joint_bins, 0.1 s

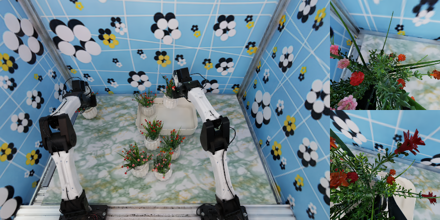R joints 18 138 137 -47 0 0, 594 -119 181, 63 20 -75, 30 -96 0, 12. L joints 10 132 111 -31 0 0, 584 411 102, 59 11 -80, 18 -98 -1, 32. Camera -121 -57 882, 64 1 -77, 1 -100 -1

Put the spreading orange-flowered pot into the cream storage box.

128 128 122 134 128 128 0 128 128 126 130 128 128 90
